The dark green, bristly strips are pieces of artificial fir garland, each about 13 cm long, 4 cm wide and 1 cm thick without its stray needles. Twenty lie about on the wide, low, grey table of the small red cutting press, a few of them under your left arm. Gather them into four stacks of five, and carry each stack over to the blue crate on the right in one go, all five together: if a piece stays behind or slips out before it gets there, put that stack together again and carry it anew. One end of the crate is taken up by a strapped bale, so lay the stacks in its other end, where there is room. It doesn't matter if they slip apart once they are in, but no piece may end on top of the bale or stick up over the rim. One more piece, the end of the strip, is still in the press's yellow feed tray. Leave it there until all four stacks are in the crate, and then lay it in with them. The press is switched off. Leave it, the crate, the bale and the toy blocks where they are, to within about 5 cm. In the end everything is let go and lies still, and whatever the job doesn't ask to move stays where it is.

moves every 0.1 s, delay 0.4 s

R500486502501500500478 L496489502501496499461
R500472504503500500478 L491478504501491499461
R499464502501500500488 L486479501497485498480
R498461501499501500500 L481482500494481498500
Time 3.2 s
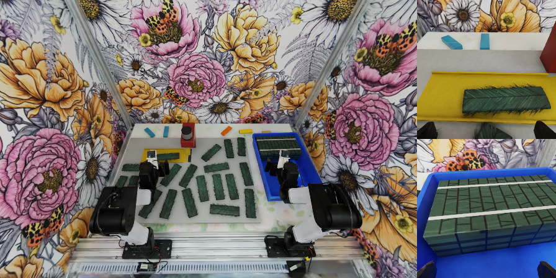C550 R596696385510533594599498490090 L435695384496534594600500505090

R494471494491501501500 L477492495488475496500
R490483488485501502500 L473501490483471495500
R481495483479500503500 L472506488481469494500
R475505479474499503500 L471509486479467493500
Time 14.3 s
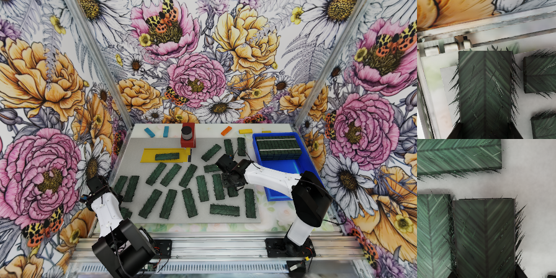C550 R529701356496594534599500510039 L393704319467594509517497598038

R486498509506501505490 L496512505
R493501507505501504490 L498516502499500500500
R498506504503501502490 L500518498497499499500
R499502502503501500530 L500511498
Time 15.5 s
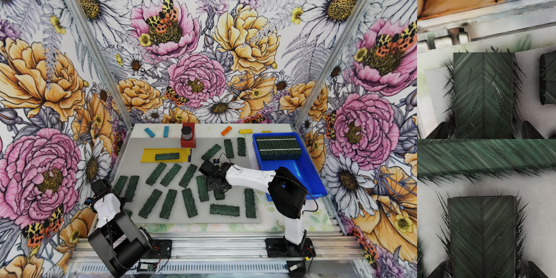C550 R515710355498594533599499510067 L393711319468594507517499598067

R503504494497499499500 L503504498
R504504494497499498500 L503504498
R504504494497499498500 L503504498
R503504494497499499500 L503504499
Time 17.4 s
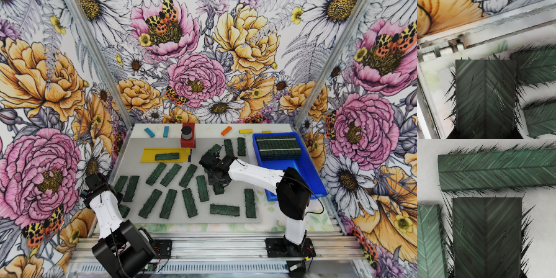C550 R515698359495594534599501512038 L395699321468594512531498595038

R518485574503497502490 L542496515502554501490
R518484574503497503490 L542496515503554501490
R518489567502497502490 L542498515503554501490
R519493560501497501490 L542499515503553500490
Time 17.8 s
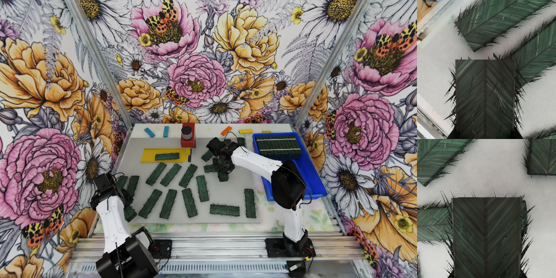C550 R521699377497595532599499510038 L407699324478595523569499572038

R516496548500497500490 L541501517503553500490
R513496539499497500490 L540503518504552500490
R508494526 L536504517504546500490
R505492518498498500490 L532503518506541500490
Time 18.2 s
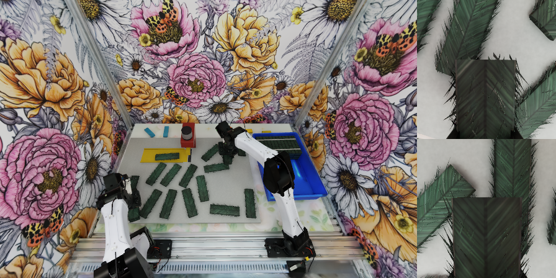C550 R529700402497594534600501507038 L419699328492595531596499528038

R502489510499498500490 L524500516507530500490
R500487507501498501490 L517497515507522500490
R501495501500498501490 L510502512507513500490
R499499505502499502490 L507508510505507499490
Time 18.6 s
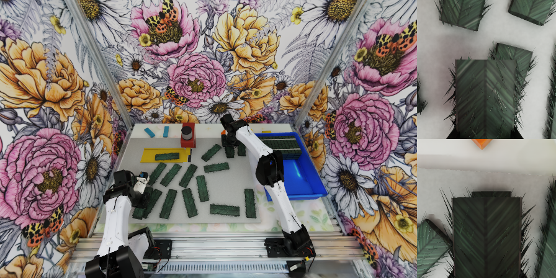C550 R533703416497594533600500507038 L430702331507595529598498481038

R499503505502499502490 L505509507504504498490
R500506502501499501490 L505506506504503498490
R501500502502499502524 L505500507505503498530
R500491502503499502523 L505497506505503498530
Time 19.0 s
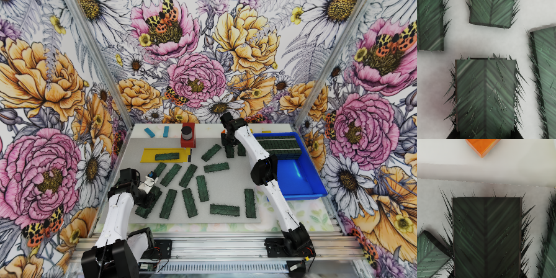C550 R533704419497594533600500508038 L434705334512595529592500462038

R498494503504499503517 L501499505505503499520
R495493504507500504500 L498504504506502499500
R496496502505500503500 L497508498503501499500
R496499502504499502500 L497510495501500499500
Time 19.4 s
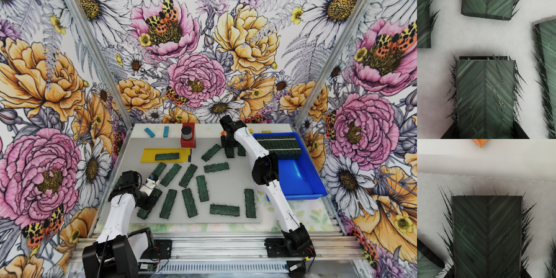C550 R533710418498595530600499508052 L434709333513595528592499461057

R502502498501500500500 L500503498
R506506491499500499500 L501503498
R506506491 L502503497
R504505492 L502503497
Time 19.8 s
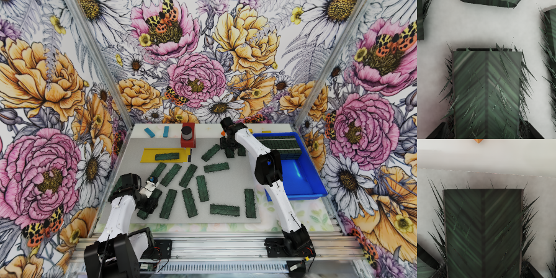C550 R533711417497594533600500508061 L433712332513595528592499462067

R503506492496500498500 L502503497
R503506492496500498500 L502503497
R504505492496500498500 L502503497
R504506492496500498500 L502503497
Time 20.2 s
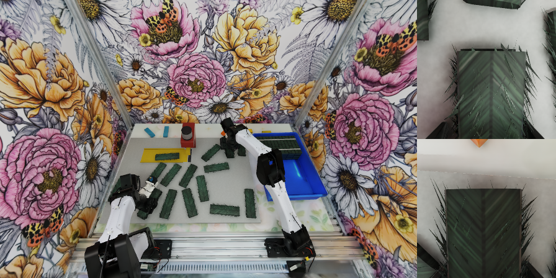C550 R533710418497593536600501508061 L433712332513595529592499462067

R504506492496500498500 L502503497
R504506492496500498500 L502503497
R504503492496500498466 L502500497500502499460
R504501492496500498466 L502498497500502499460
R504501492496500499481 L502498497500502499478
R503500493496500499490 L502498497500501499489
R503489493496500499490 L503485499500500499489
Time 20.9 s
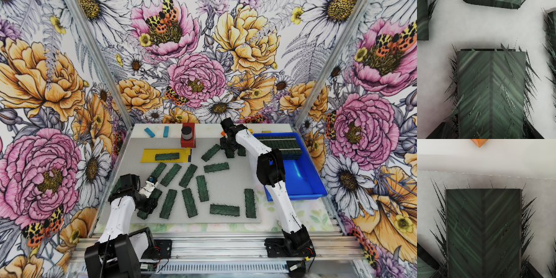C550 R533710418497593536600500508054 L433712332513595530592500462058

R502478493495500498490 L503471500501500499489
R502464497498500500490 L504457501501496500490
R501452501502500501490 L504448505503493501490
R510438506509503504490 L511462504503489501490
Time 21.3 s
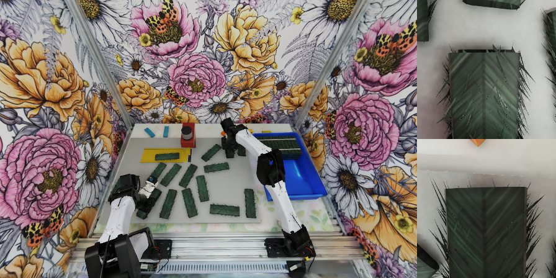C550 R533710417497593536600500507038 L433712332513595530592500461038

R516429514515505507490 L517480501502486499490
R532449512511508505490 L523493501502484498490
R541455515511511505490 L526496504504482498490
R544470516507512503490 L528499505505482497490
